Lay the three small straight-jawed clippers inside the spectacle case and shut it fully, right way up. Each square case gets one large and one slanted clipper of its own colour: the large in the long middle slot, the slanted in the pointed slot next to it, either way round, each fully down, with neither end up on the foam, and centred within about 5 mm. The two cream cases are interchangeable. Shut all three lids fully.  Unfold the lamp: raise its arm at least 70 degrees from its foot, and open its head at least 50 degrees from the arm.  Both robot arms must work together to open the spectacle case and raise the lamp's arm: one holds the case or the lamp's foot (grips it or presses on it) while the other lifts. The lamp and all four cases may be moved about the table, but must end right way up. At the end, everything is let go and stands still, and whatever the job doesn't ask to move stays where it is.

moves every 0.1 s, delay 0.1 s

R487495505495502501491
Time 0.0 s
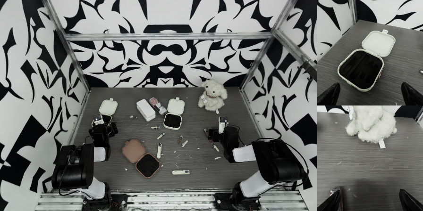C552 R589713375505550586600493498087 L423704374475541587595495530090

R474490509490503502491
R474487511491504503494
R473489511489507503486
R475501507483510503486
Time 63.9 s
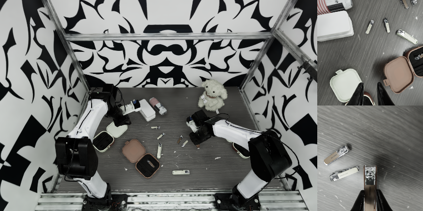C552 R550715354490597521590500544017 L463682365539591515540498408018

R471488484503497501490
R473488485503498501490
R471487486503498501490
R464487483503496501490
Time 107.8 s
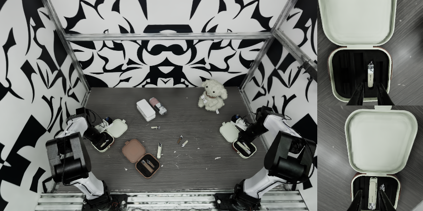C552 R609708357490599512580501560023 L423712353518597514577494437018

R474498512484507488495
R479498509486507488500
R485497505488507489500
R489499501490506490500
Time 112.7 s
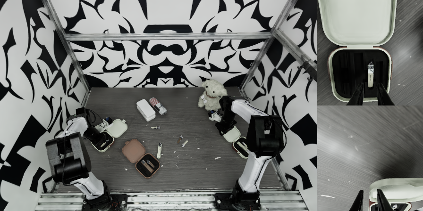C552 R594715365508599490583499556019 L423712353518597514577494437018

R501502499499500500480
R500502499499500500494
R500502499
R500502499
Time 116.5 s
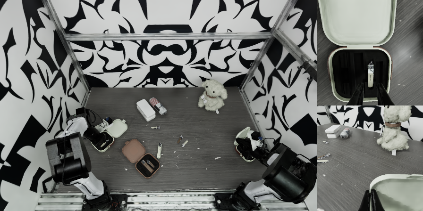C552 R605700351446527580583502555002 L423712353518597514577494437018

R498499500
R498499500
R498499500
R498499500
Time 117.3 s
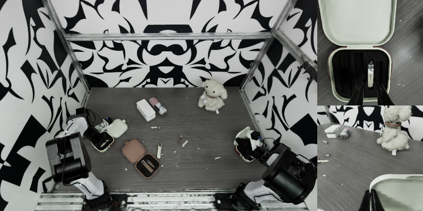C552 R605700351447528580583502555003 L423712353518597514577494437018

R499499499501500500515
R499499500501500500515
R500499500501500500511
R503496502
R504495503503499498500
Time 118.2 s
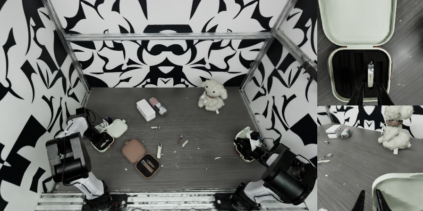C552 R605696351447530579583501556015 L423712353518597514577494437018

R500483495484500490500
R497493494477501489500
R495499493473501489500
R496502492472502488500
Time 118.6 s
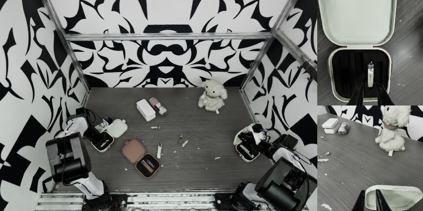C552 R605690352451545574583498556015 L423712353518597514577494437018

R498502491472503487500
R500502492472504487500
R501502493472504486500
R503502496472505486500
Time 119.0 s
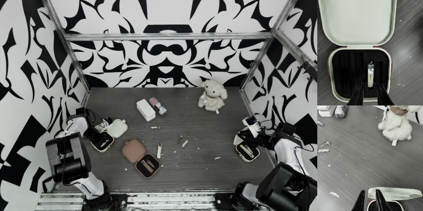C552 R604687352459567562582498557015 L423712353518597514577494437018

R504505498472505486500
R505509502471506486495
R505510504472507486495
R506510507472507485494
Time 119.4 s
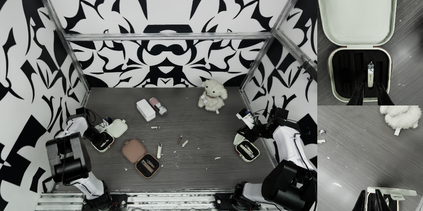C552 R603687356472587541582499557010 L423712353518597514577494437018

R507509508473507484500
R508508508473506483500
R508508507474506483500
R508510506474506483493
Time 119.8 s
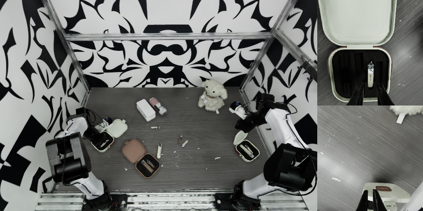C552 R603688363487597521583499556003 L423712353518597514577494437018

R507512505474505483493
R507522499479505487500
R507531492485504491500
R510532485490504494500
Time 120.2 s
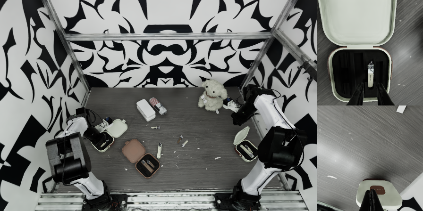C552 R604692366498600506584499554000 L423712353518597514577494437018

R510531487494503496500
R513518488497502497500
R515507486
R517497484
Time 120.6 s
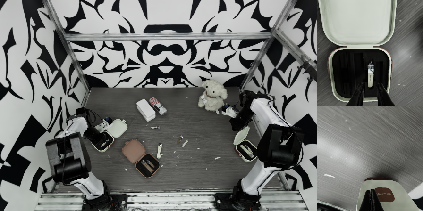C552 R606699361499600500585501552000 L423712353518597514577494437018

R518491480
R517490479
R516492476
R516496474499498499500
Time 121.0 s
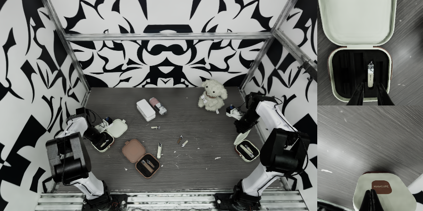C552 R609696357500600503586498551000 L423712353518597514577494437018

R516498472
R515501472499498500500
R514502473500498501500
R517509470501498502500
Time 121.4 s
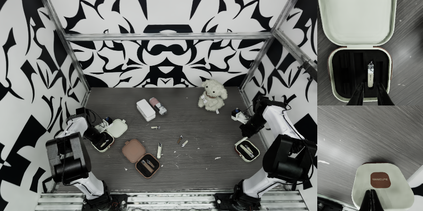C552 R614696349500600503586498551000 L423712353518597514577494437018

R520515468504498503500
R514513477503497502500
R514517481505496502500
R516521485506496503500
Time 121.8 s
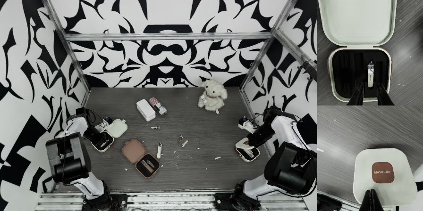C552 R620699341498600506587499550000 L423712353518597514577494437018

R512520486505497503500
R513521489505497502500
R509520496506496502500
R508522495506496502500
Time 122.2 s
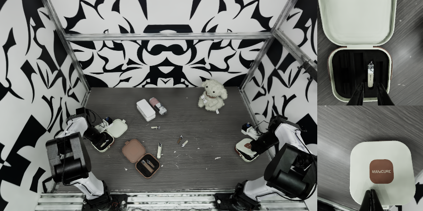C552 R623707336494599509587500550000 L423712353518597514577494437018

R508517496505497502500
R506515499504497501500
R504514500503497501500
R503515498502498502500
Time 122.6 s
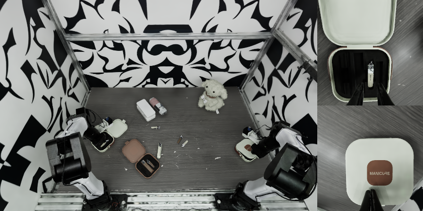C552 R626711335494599514586498551000 L423712353518597514577494437018

R502515497
R501515497
R500515497
R500516496
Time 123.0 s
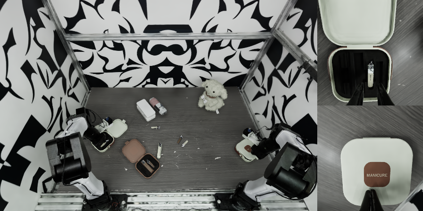C552 R627714335494599515586497552000 L423712353518597514577494437018

R500515496500500502500
R499513496
R499510496
R499507496
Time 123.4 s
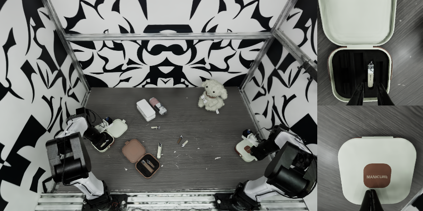C552 R627716335494598516586497552000 L423712353518597514577494437018

R499506496
R498506495498499503500
R497506495498499503500
R497506495498499503500
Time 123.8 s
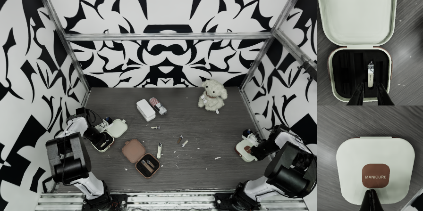C552 R627716335493598517586497552000 L423712353518597514577494437018

R497505496
R497505496
R497505496
R497505496
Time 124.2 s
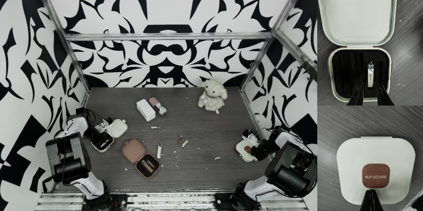C552 R627716335493598517585497552000 L423712353518597514577494437018

R497505496
R497505496
R497499496 L501486500
R497492496 L503472501
R497487496 L516466500500497500500
R498483496 L529466498501495500500
R501481500 L532477493499493500500
